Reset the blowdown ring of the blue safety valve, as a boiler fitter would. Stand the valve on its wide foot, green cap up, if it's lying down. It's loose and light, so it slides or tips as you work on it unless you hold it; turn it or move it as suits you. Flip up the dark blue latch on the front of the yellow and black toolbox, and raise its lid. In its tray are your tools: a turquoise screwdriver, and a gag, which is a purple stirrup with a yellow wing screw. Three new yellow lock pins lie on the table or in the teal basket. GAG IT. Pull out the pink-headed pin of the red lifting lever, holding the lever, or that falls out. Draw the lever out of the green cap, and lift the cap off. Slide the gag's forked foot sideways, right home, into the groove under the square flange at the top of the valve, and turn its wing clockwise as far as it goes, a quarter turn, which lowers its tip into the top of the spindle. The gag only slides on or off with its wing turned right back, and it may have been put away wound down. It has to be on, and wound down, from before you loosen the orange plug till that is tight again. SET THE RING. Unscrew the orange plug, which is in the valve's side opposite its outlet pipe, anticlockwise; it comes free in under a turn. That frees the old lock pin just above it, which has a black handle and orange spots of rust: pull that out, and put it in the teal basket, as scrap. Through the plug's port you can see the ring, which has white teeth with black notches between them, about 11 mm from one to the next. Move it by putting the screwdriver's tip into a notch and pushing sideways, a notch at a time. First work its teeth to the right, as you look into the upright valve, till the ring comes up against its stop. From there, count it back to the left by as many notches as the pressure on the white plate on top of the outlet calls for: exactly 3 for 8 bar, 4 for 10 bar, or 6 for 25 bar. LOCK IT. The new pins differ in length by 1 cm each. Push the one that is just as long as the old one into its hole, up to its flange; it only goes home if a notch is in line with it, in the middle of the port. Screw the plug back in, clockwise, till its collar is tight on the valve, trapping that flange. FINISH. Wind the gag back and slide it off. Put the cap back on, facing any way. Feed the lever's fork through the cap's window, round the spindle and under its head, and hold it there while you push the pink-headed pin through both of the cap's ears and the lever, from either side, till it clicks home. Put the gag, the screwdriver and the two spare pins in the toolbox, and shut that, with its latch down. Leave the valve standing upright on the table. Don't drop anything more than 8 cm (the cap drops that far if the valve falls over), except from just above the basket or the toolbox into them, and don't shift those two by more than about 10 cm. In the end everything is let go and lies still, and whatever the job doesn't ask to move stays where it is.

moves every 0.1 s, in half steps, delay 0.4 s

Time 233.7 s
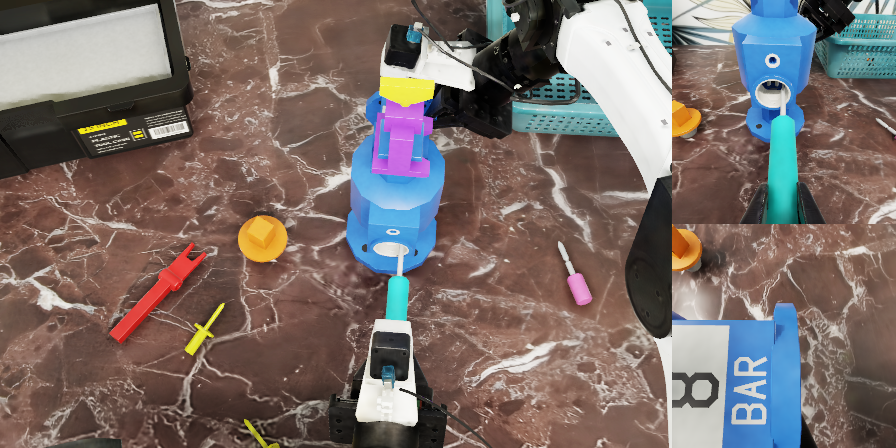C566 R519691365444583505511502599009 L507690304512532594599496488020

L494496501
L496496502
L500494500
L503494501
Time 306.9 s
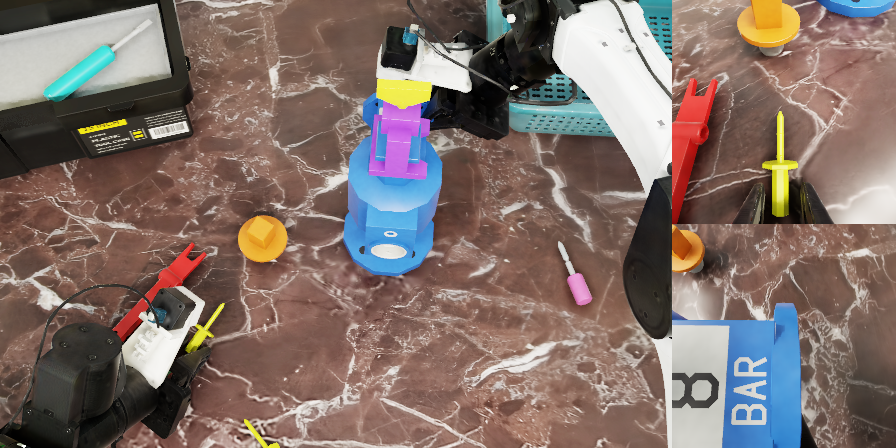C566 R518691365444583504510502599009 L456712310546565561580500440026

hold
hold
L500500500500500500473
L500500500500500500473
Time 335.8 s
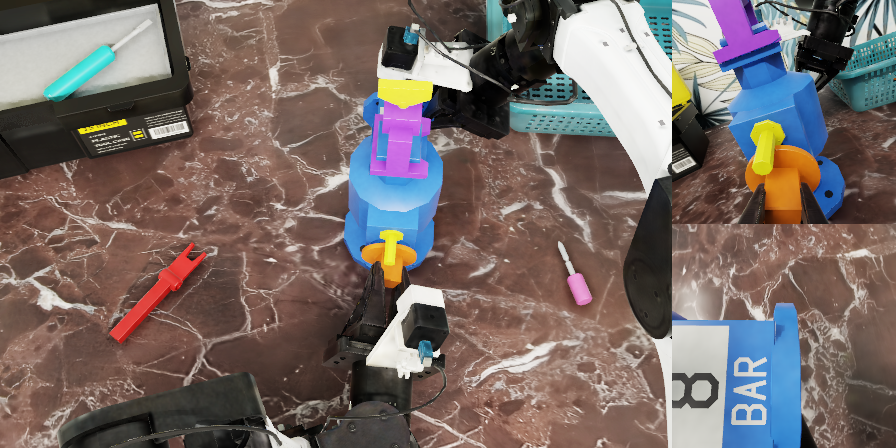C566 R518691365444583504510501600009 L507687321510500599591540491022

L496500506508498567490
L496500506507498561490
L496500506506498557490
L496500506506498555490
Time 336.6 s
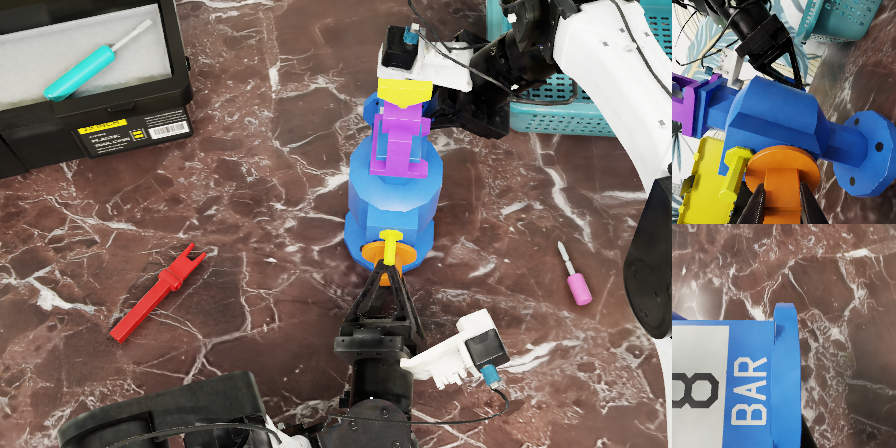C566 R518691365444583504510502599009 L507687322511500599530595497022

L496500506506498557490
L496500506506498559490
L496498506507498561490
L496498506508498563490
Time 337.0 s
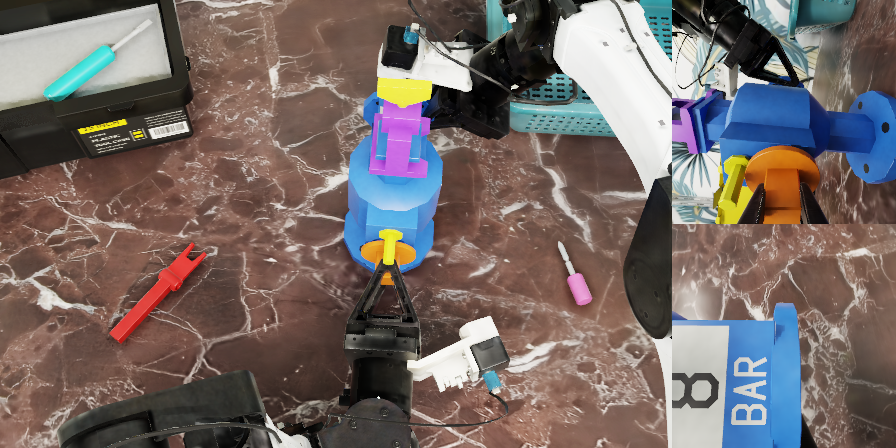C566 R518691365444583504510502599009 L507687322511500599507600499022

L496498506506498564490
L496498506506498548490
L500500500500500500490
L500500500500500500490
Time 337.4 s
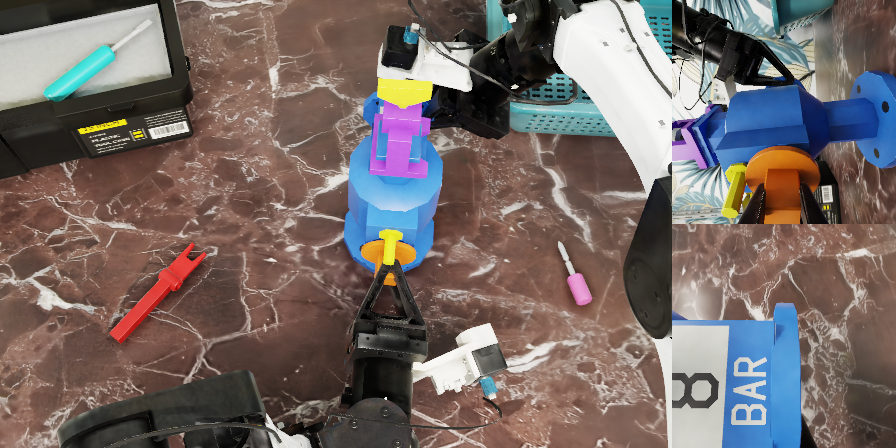C566 R518691365444583504510501599009 L507687322511500599484599501021

hold
hold
L500500500500500500514
L500500500500500500513
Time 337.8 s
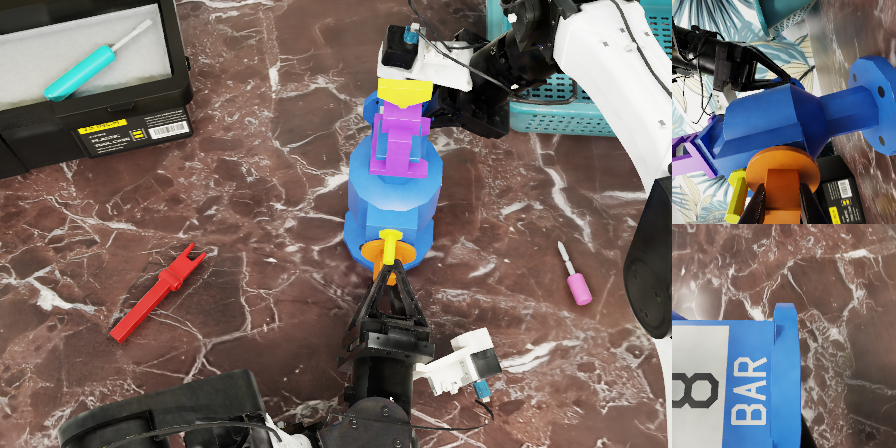C566 R518691365444583505510501599009 L507687322511500599471596503021

L500500500500500500511
hold
hold
hold
hold
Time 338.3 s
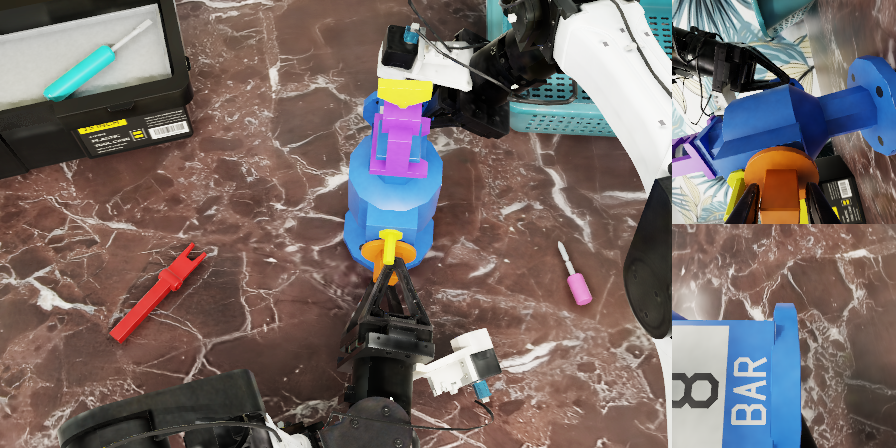C566 R518691365444583505510501599009 L507688322511501599471596502033

hold
L495498458
L490498416
L488498424
L489492450
L478460491490500485500
L464438509478504477500
L461404512461518466500
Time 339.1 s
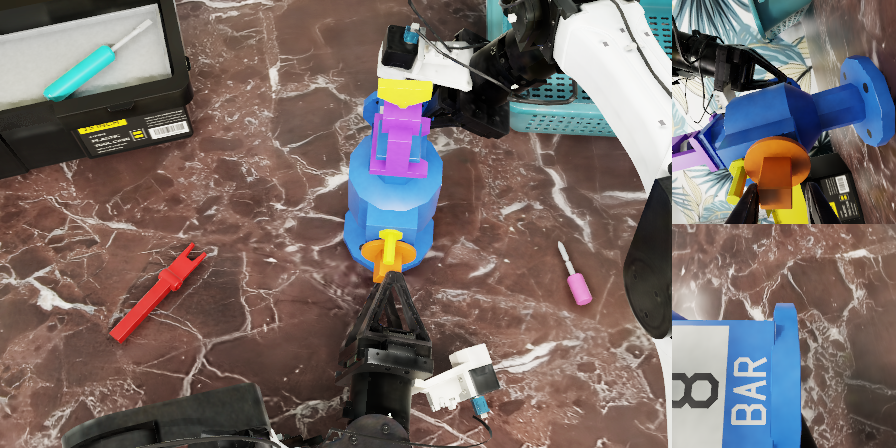C566 R518691365444583505510501599009 L507689316512501599469595503033

L469388513448530456500
L472412511436540460500
L477450507429548468500
L488480503423552475500
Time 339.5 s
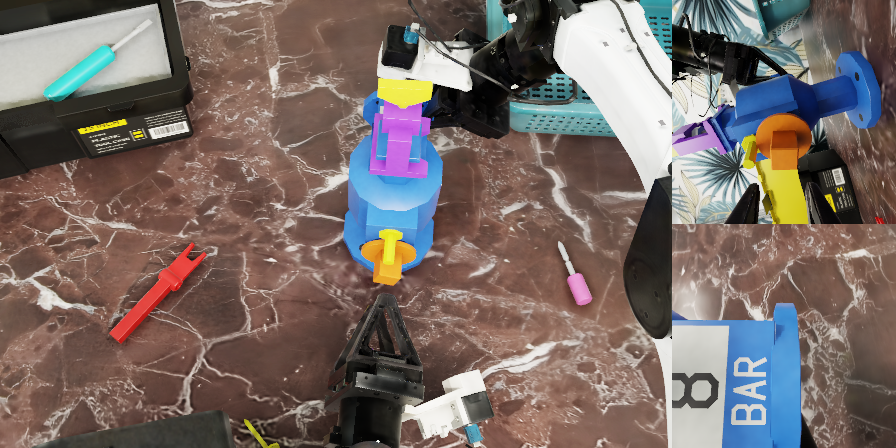C566 R518691365444583505510501599009 L504683313514505599475597499033

L497486499421556474500
L503484496419558470500
L507476492421560465500
L513472489421560461500
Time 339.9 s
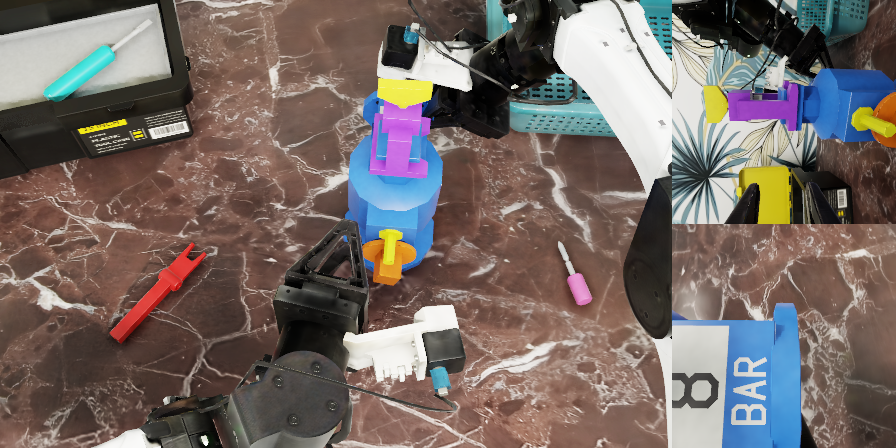C566 R518691365444583505510501599009 L497658319531518593503598480033

L517468485424562457500
L523466487423562455500
L528472489422562453500
L531478490421562452500
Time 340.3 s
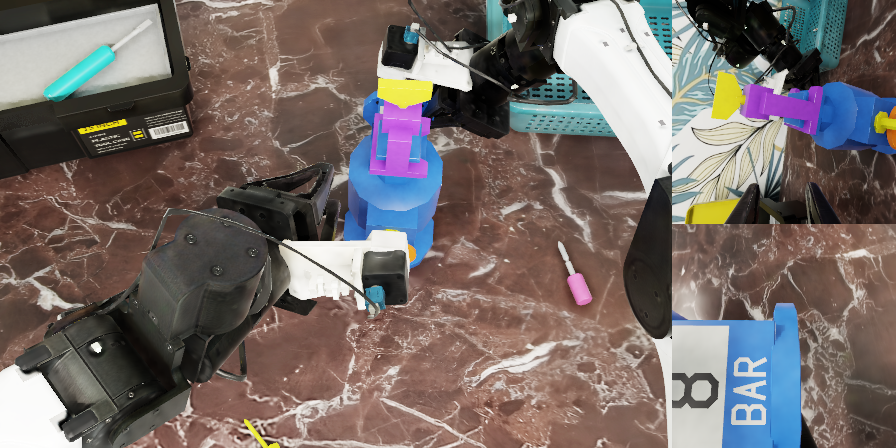C566 R518691365444583505510501599009 L493651327553538576512585448033

L531476490423562451500
L531474496424560448500
L531474500426558447500
L530476508426556447500
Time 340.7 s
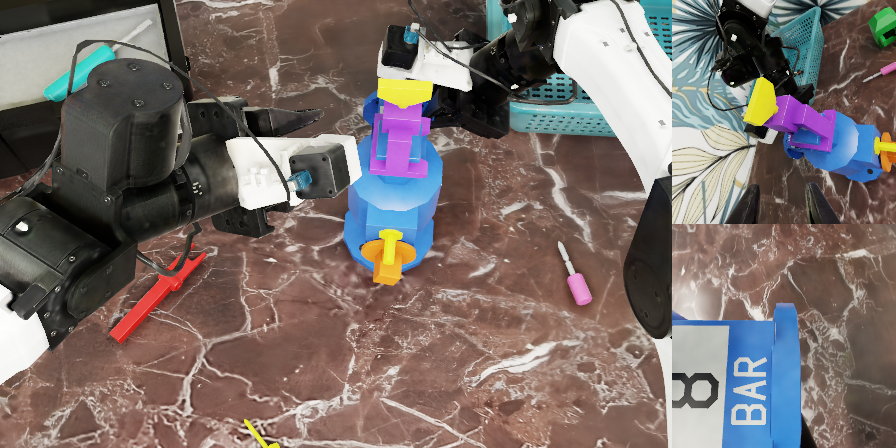C566 R518691365444583505510501599009 L492644335576543549516561422033

L528476513426556447500
L521474498447544459500
L513468480469532473500
L507462468488522484500
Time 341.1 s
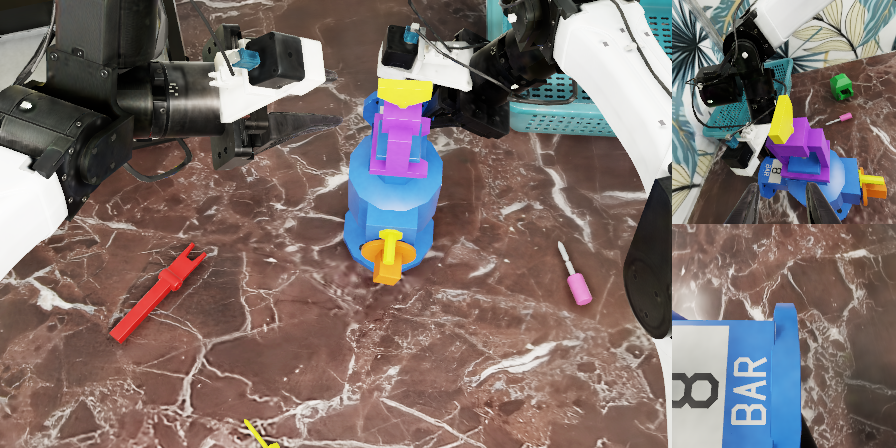C566 R518691365444583505510501599009 L495643342593534517508527404033

L505460473497516488500
L503468479498512492500
L502472481499508494500
L502478486500506496500
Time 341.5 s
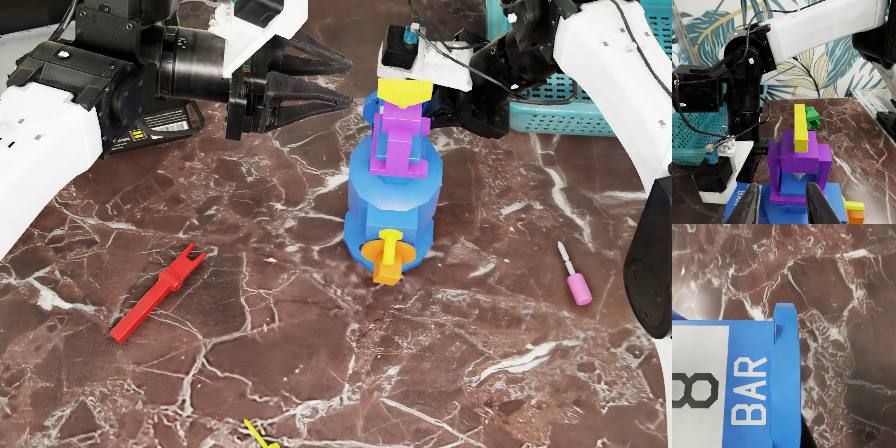C566 R518691365444583505510501599009 L498645346598519496495501400033

L502486490
L501488493
L500488496
L499490498
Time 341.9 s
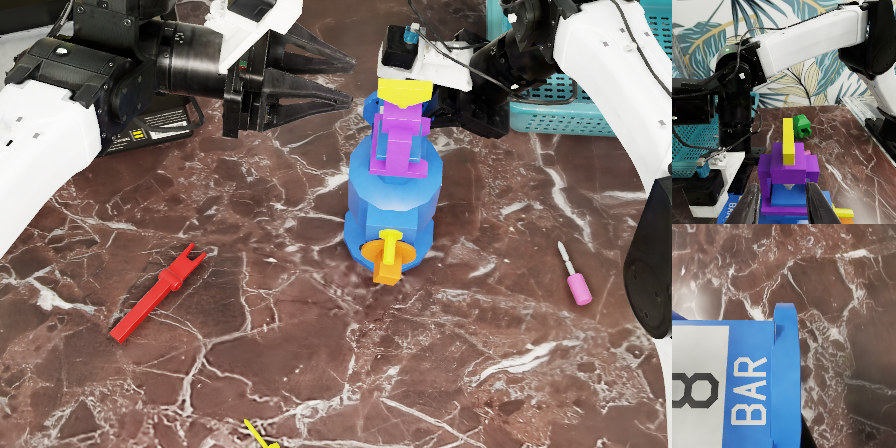C566 R518691365444583505510501599009 L498642345598516491491499400033

L499490498
L499492498
hold
hold
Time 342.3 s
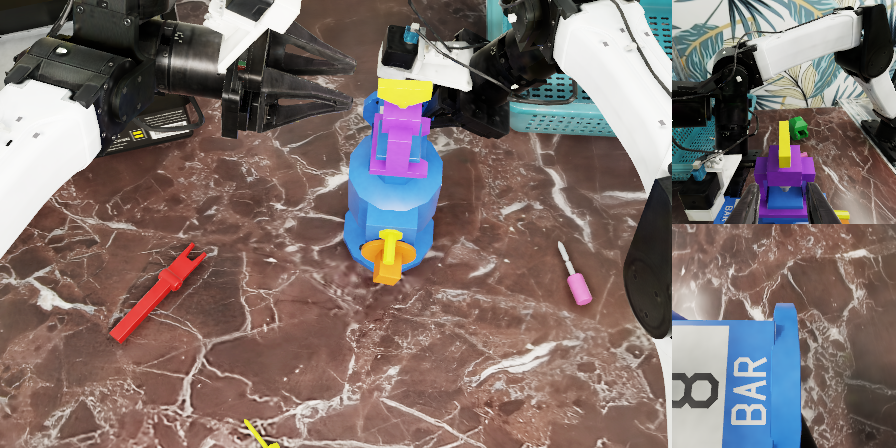C566 R518691365444583505510501599009 L498642344598515490490498401033

L501504502
L501504502
L501504502
L499504503
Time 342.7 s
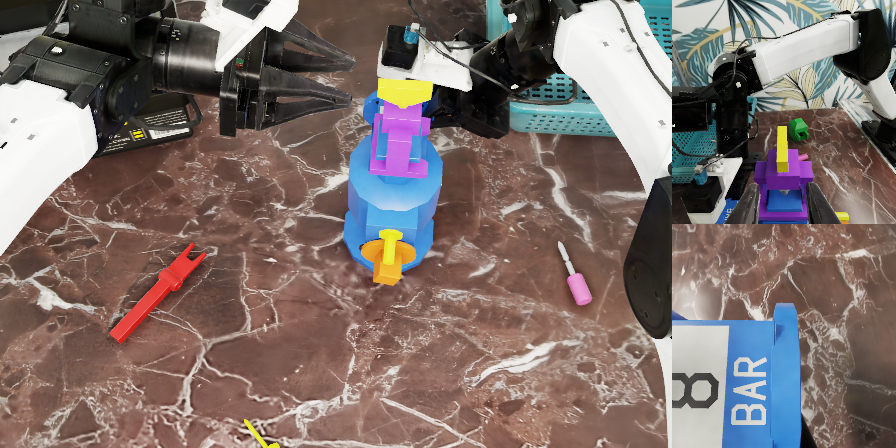C566 R518691365444583505510501599009 L498640344598514490490500401033

L499504503
L501504502
L501504502
L501504502
L499504503
L501504502
L520508499
L535510499500498500500
L545512496
L537516498
L530522501496496502500
L525524506495494503500
L525528506495496503500
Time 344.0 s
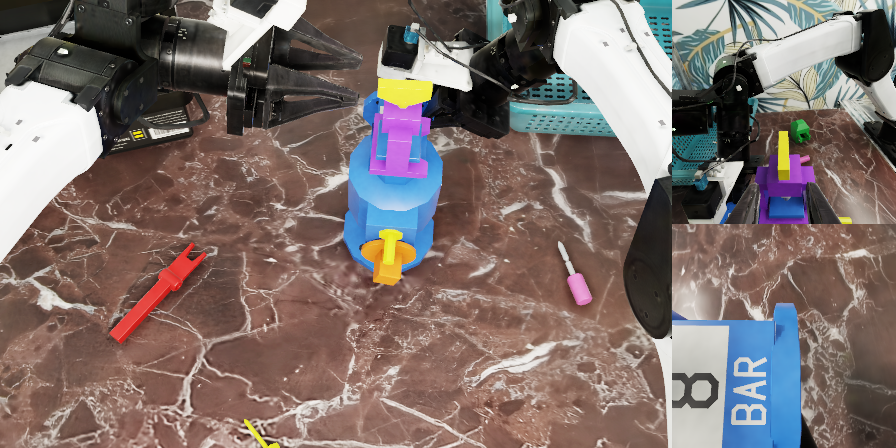C566 R518691365444583505510501599009 L501639344599514491490501400033

L521526503494498501500
L521528503
L521532506495498503500
L524534504495498503500
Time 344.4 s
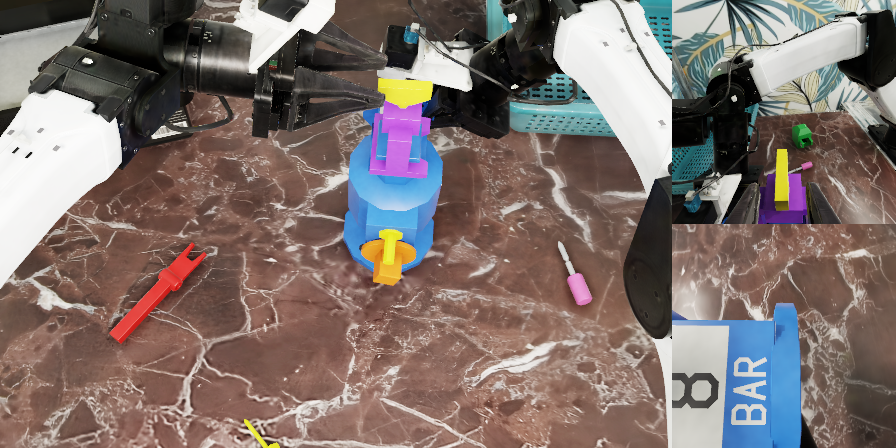C566 R518691365444583505510501599009 L505639343599514492491502400033

L524536504493500503500
L519536506493500503500
L512536507493500503500
L509534509493498503500
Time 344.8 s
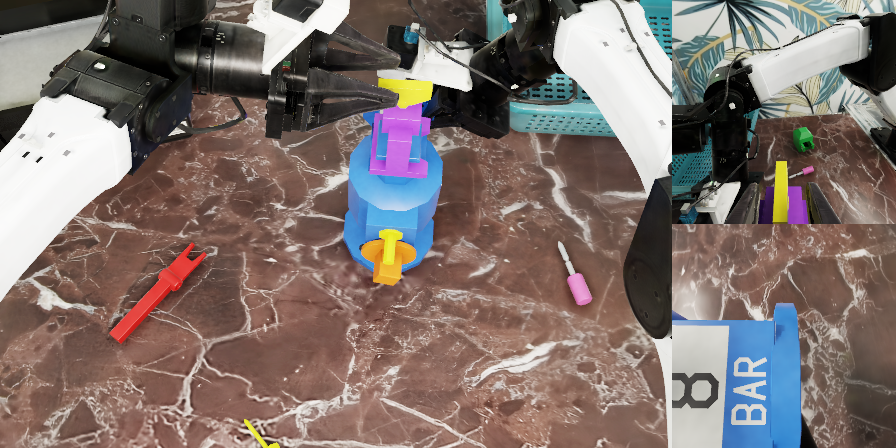C566 R518691365444583505510501599009 L508638342599513492492503400033

L508532507493500503500
L508532507495500503500
L508530507495500503500
L507528505
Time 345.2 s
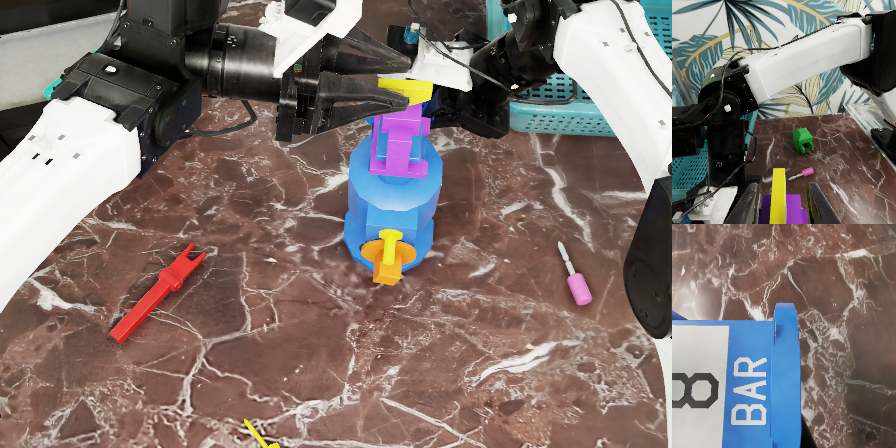C566 R518691365444583505510501599009 L509639342599514492492503400033

L504520503
L502510499
L500504500
hold
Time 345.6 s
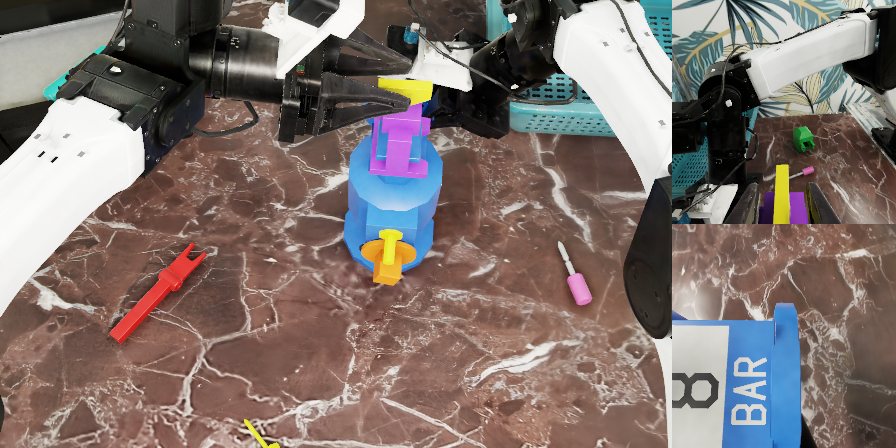C566 R518691365444583505510501599009 L510641343599514492492502400033

hold
L500502500498500501495
L500502500498500501495
L500502500498500501494
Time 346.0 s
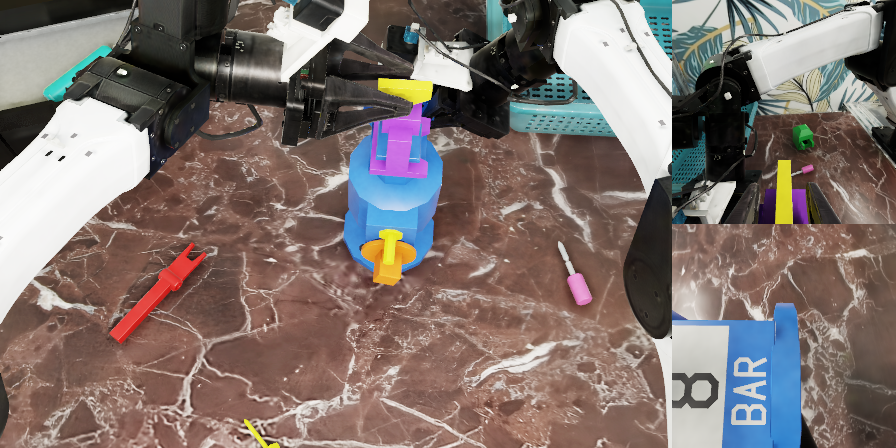C566 R518691365444583505510501599009 L510642343599515492492501400033

L500502500498500501494
L500502500500500500494
L500502500500500500494
L500500500500500500494
L499500498500500500494
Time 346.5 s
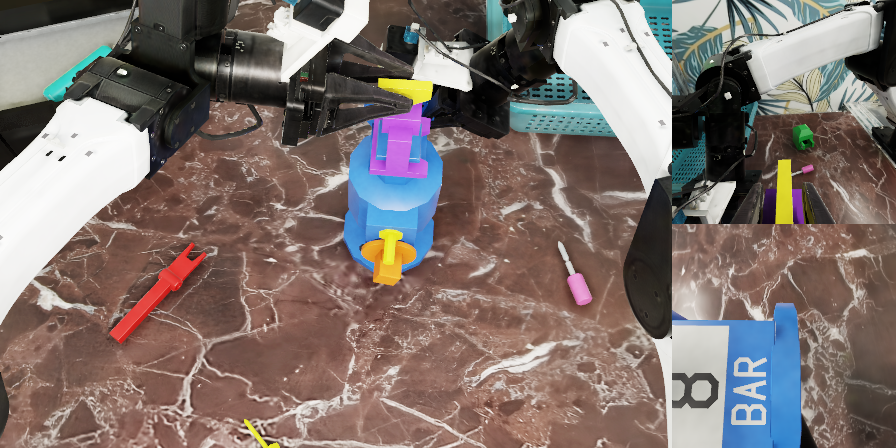C566 R518691365444583505510501599009 L510642343599515492492500400025

L500502500500500500494
L500502500500500500494
L500500500500500500494
L500500500500500500495
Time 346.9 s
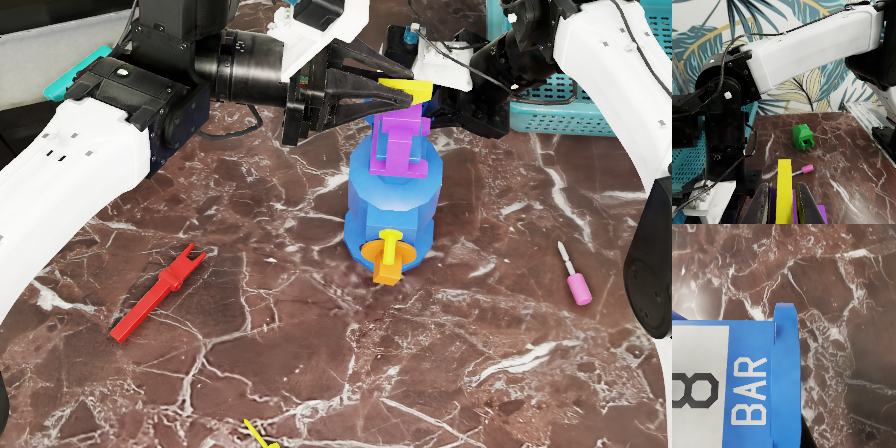C566 R518691365444583505510501599009 L510642343599515492492500400018

L500500500500500500495
L500500500500500500495
L500500500500500500495
L500500500500500500495
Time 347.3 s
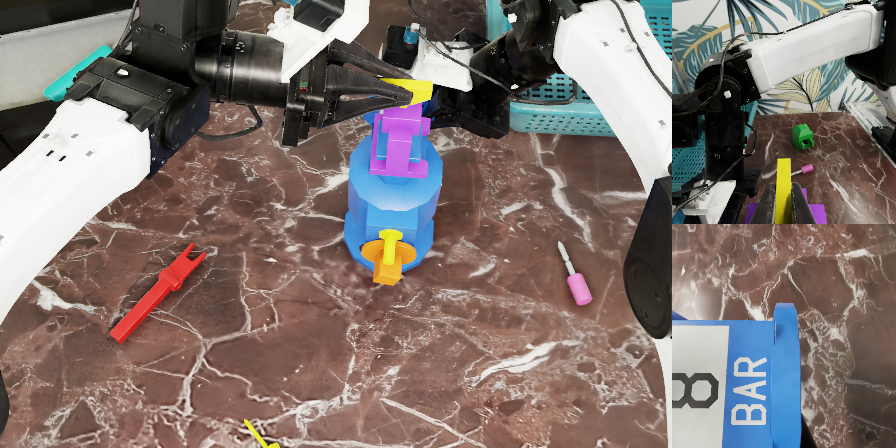C566 R518691365444583505510501599009 L510643343599515492492500400010

L500500500502500499507
hold
hold
hold
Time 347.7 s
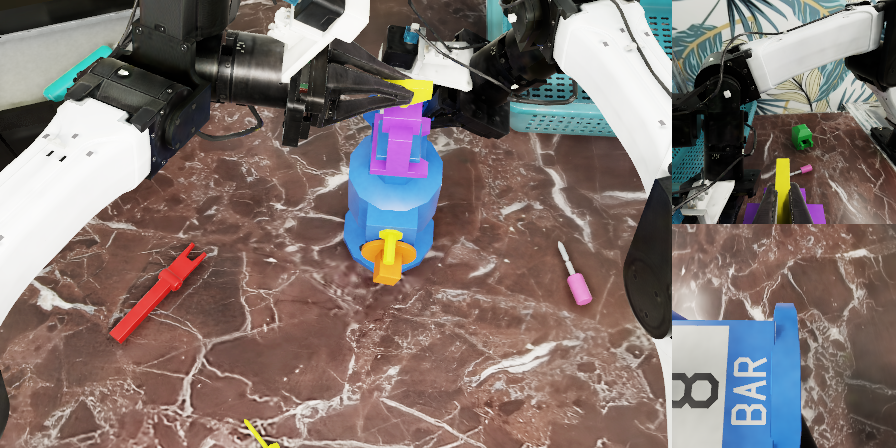C566 R518691365444583505510501599009 L510643343599515492492499400008

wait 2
L499498503502486499500
L499498503500472500500
L499496503500458500500
L499496507496448502500
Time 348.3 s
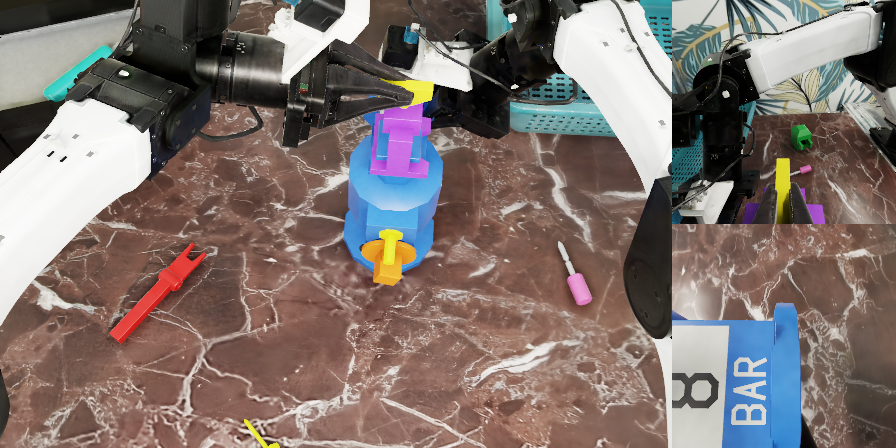C566 R518691365444583505510501599009 L511643343599515492492499400009

L500498509494444501500
L497498512493442499500
L497498512493440499500
L495496513493440499500
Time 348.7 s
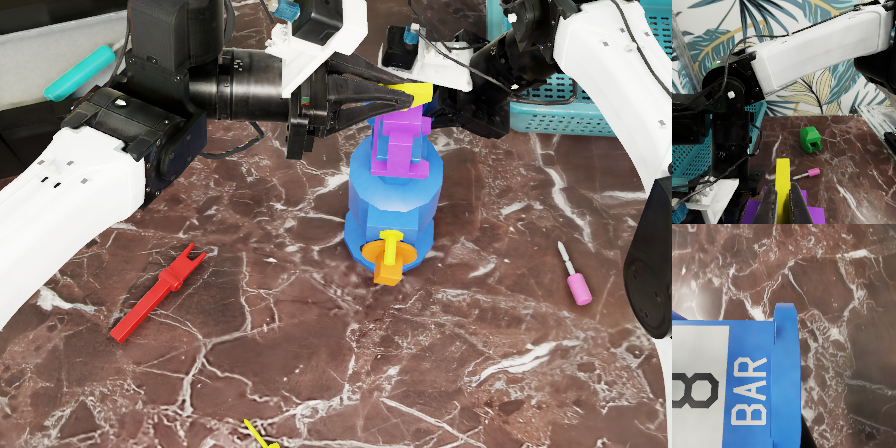C566 R518691365444583504510501600009 L510643342599513503503502400009

L495496513493438499500
L494498514493438499500
L493498512495438498500
L491498513495440498500
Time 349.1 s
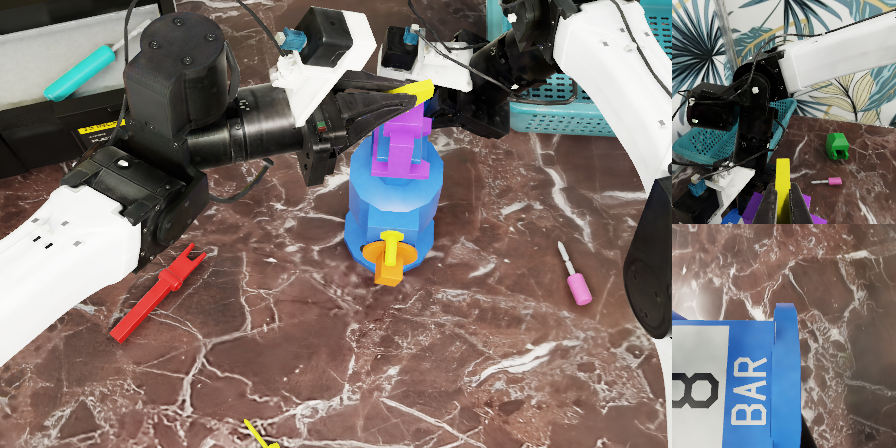C566 R518691365444583504509501600009 L511643342595513530529503404009

L490498512495440498500
L487498511495440498500
R496500502 L486498509495440498500
R496500502 L486498507496440497500
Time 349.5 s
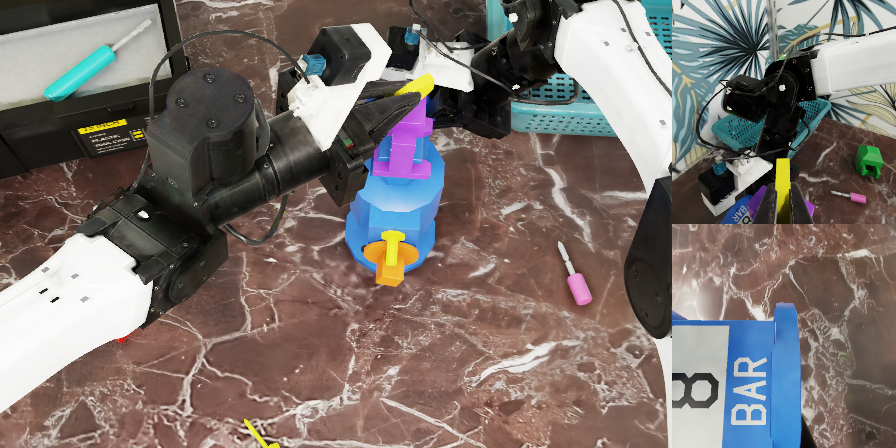C566 R518691365444583504509501600009 L511642343582514555555502417009

R496500502 L485498505496440497500
R496500502 L486498507496440497500
R496500502 L486498507495440498500
R496500502 L486498507495442498500
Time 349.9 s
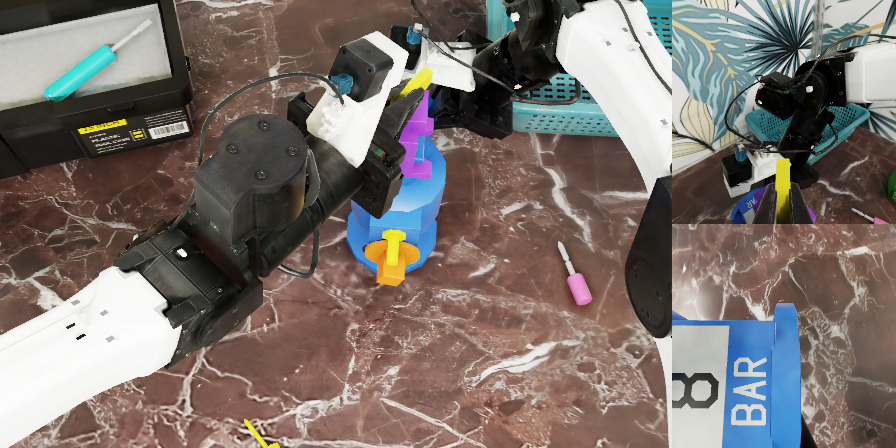C566 R519691365444583504510502599009 L511642343564514576576502436009

R496500502 L487498506495442498500
R496500502 L487498506496442497500
R496500502 L487498504496440497500
R496500502 L487498502496442497500
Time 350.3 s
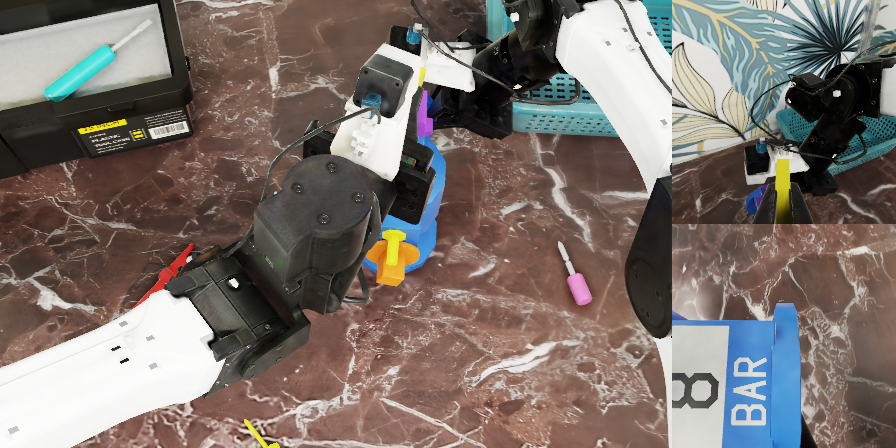C566 R519691365444583504510502599009 L511642343540513591591502459009

R496500502 L489498501496456497500
R496500502 L488498499496472497500
R496500502 L490498498497486495500
R497500504 L490498498498490496500
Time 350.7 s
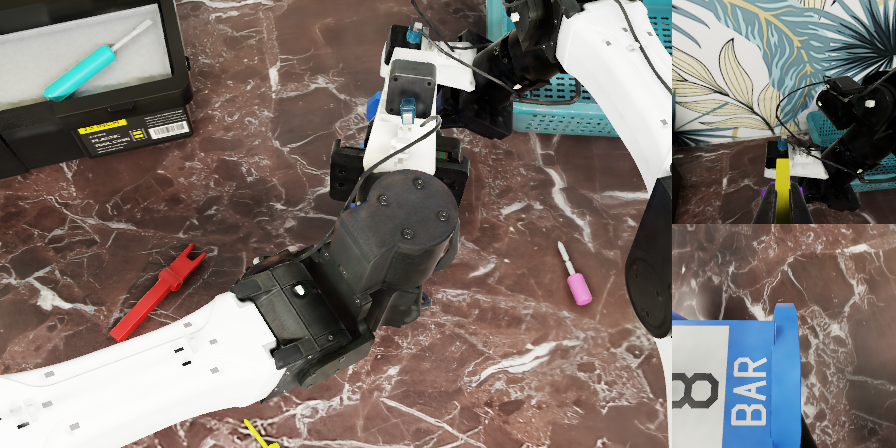C566 R519691365444583504511503599009 L510642344512513598599503487009

R497500504 L493498499498500496500
R497500504 L493500499498508496500
R497500504 L493500499499508498500
R497500504 L495500498499508498500
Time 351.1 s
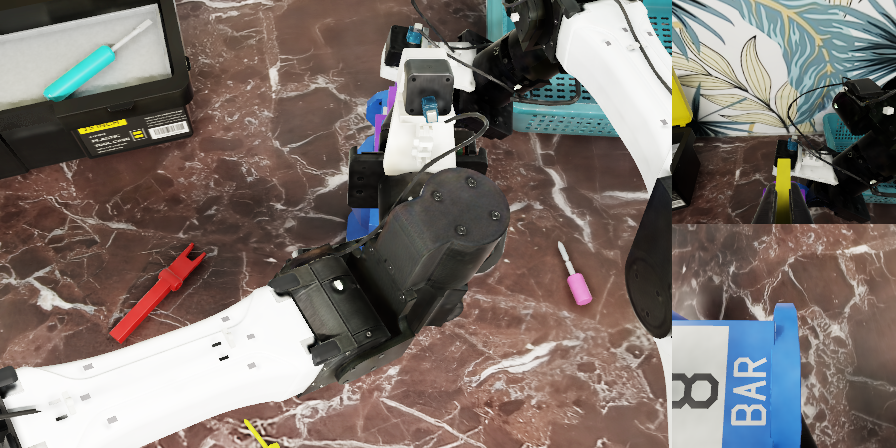C566 R519691365444583504511502599009 L510642344501514599600503498009

R497500504 L498500496498508501500
R497500504 L498500496496506502500
R497500504 L498498496496506502500
R497500504 L498498496496506502500
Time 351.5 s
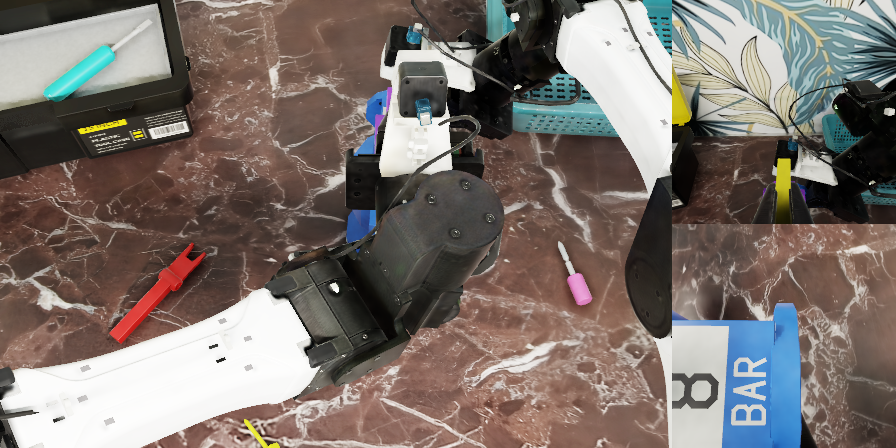C566 R519691365444583504510502599009 L510642344502513599600501498009

R497500504 L498500496496506502500
R497500504
R497500504
R497500504
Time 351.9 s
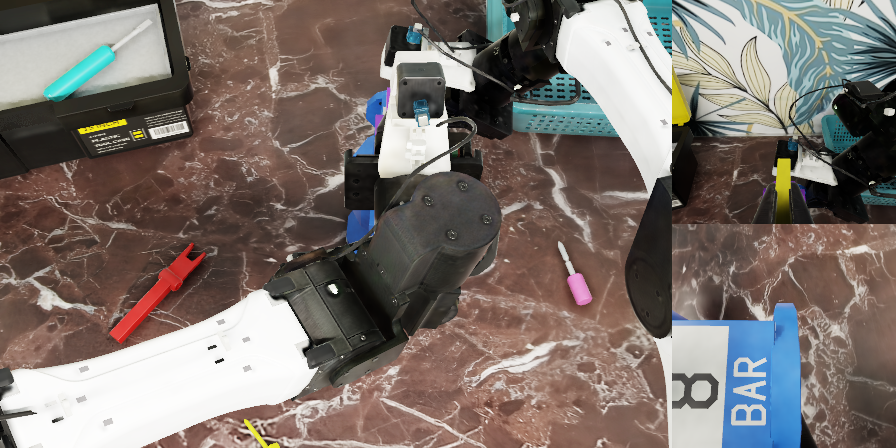C566 R519691365444583504510502599009 L510642344503513599600501497009

R497500504
R497500504
R497500504
R497500504 L498502501501498502540
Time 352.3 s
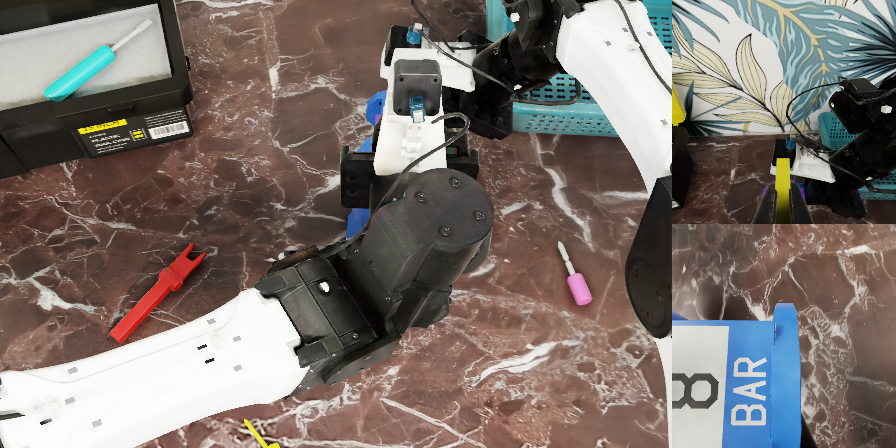C566 R519691365444583504510502599009 L510643344505514599600500494009

R497500504 L499504503501498502540
R497500504 L502498504502498499540
R497500504 L503488505505498496532
R496500502 L502482468505498493524
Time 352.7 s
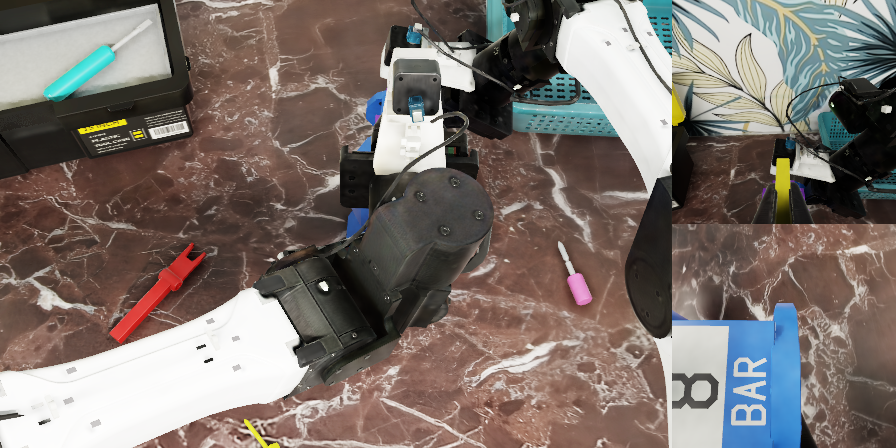C566 R519691365444583504511502599009 L509643344505515599600501494017

R497498504 L499476434505498493509
R497500504 L500472427505498493500
R497498504 L495462440507496488500
R496500502 L487466473507498488500
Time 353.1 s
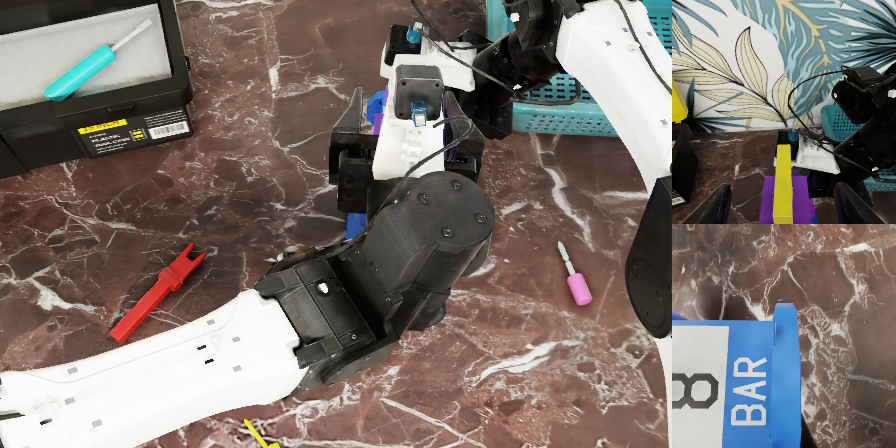C566 R519691365444583504512503599009 L509645343505517598600504494074

R497500504 L480482492506502490500
R497500504 L470498497505528491500
R497498504 L462502496506554488500
R497500504 L464496500506574486500
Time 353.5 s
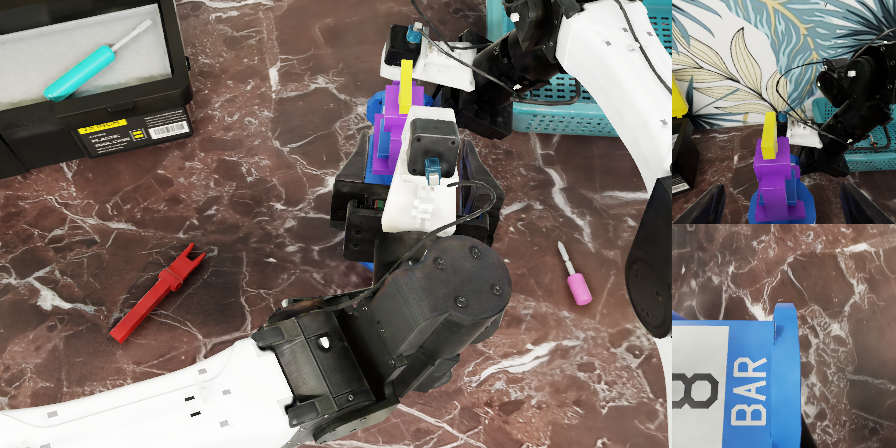C566 R519691365444583504512503599009 L511644332508517598599505491079

L485476501508586480500
L512472501512594479500
L524480499511600481500
L530488499513606485500
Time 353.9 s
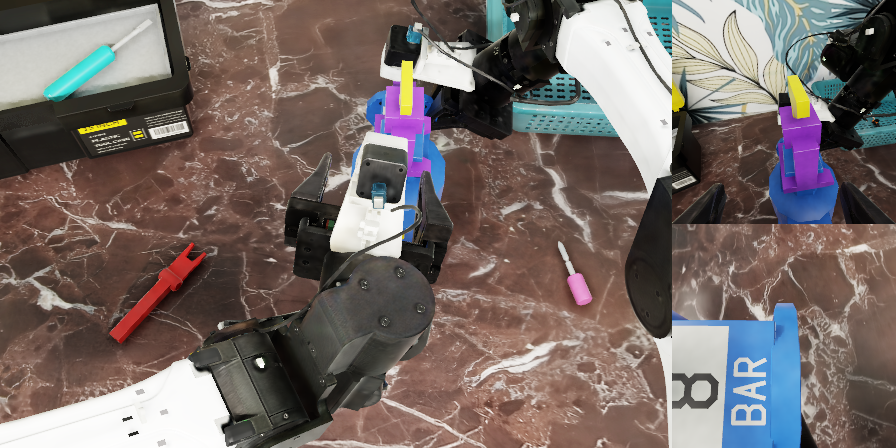C566 R519691365444583504511502599009 L499653330523523594596509475079

L534486497513608485500
L538480495515610484500
L540490496515612486500
L545488505518612487500
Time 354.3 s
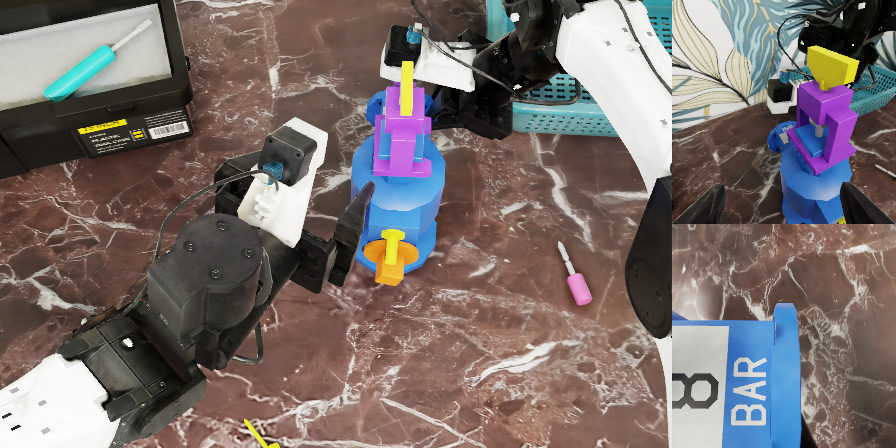C566 R519691365444583504511502599009 L493657334552526581584502445079

L541480511522612485500
L537484517520610486500
L531498518516608488500
L521502501513580489500
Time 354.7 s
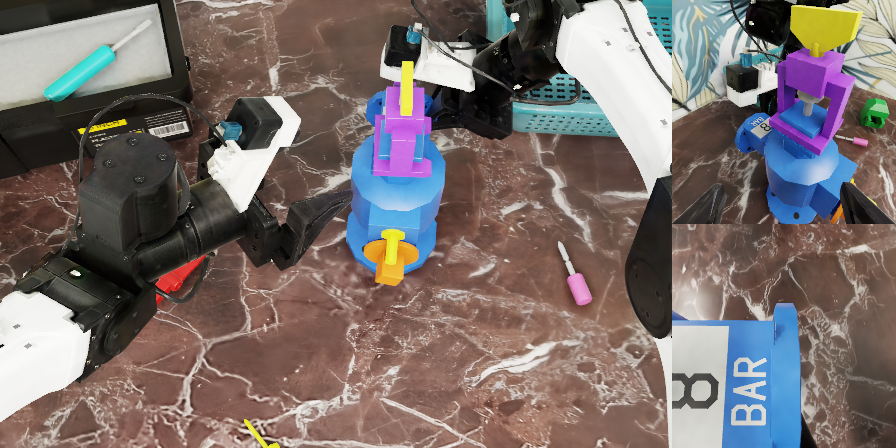C566 R519691365444583504511502599009 L492663338583527549552494415079

L508504480506552490500
L501504466503530492500
L503494483505518491500
L505490496509512491500
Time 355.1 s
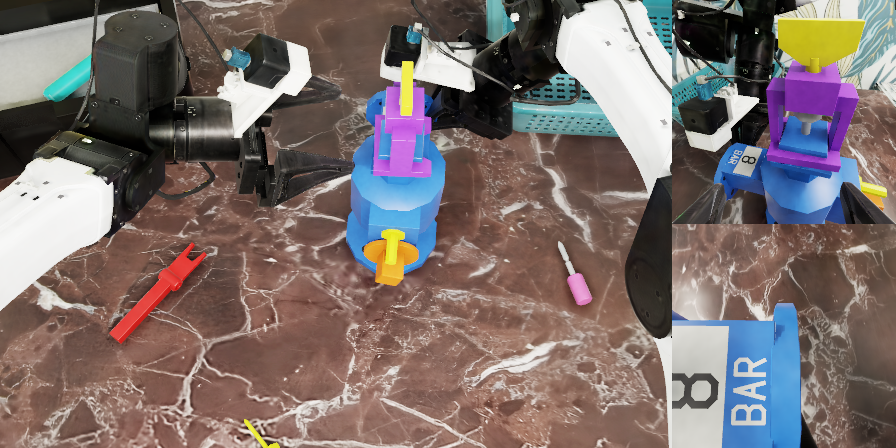C566 R519691365444583504511502599009 L497663347597522507508498400079

L504488505511510490500
L505492506510506493500
L503496507507504497500
L501500506
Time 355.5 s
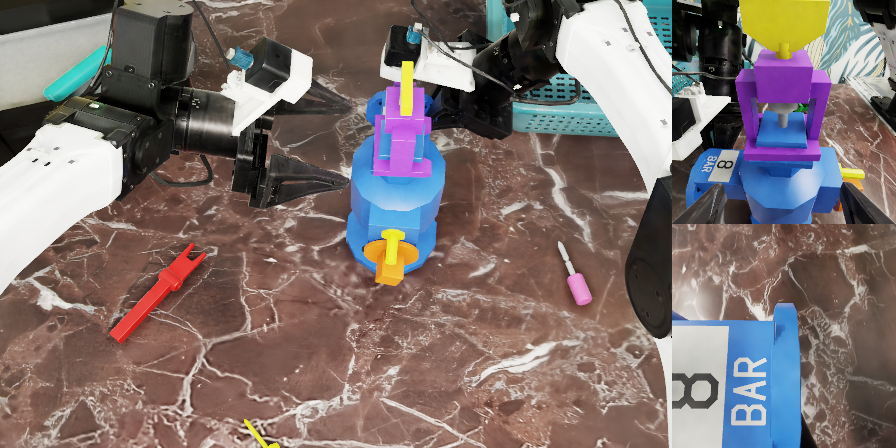C566 R519691365444583504511502599009 L497664343597521492493495400079

L501498506
hold
hold
hold
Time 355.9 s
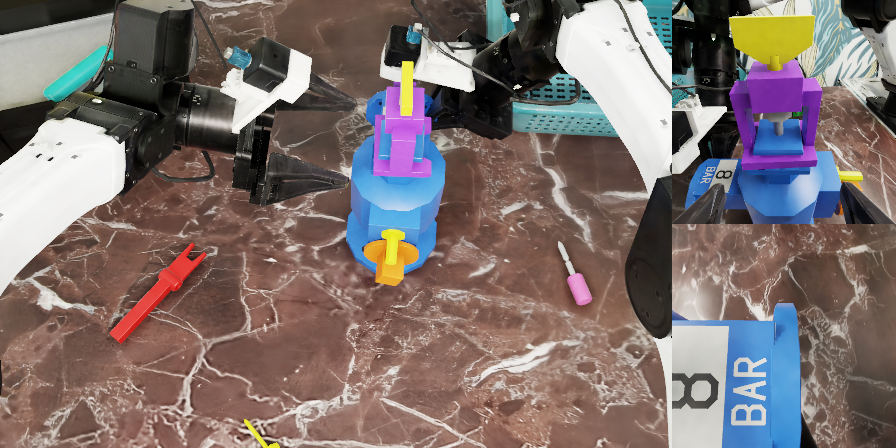C566 R519691365444583504511502599009 L498663343598518489489499401079

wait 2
L519502502498496501500
L534504501
L543506501
L539510499
L536510500498494501500
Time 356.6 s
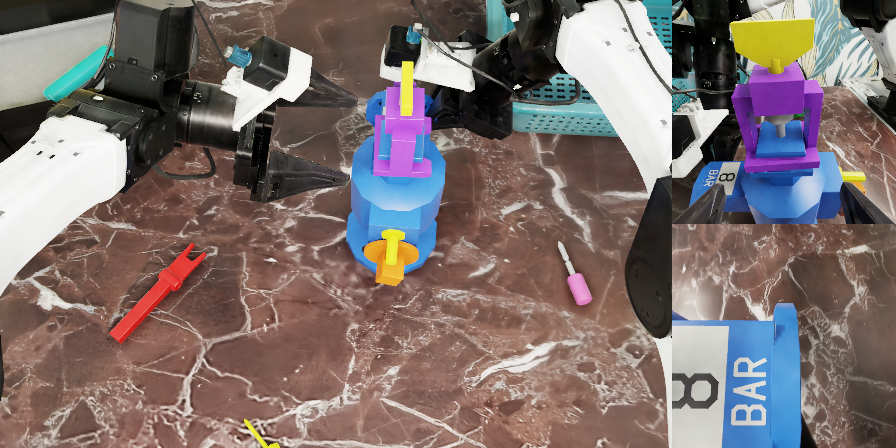C566 R519691365444583504511502599009 L498663343598518489489500401079

L528508502498494501500
L526510503498494501500
L518514500497494504500
L518516500497494504500
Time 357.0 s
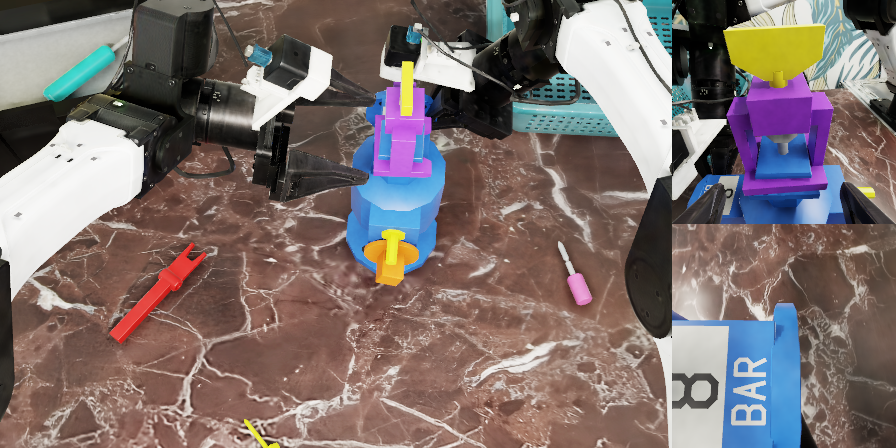C566 R519691365444583504511502599009 L503662343598517489489501401079

L520514499497496504500
L523514498
L523516498
L518510500
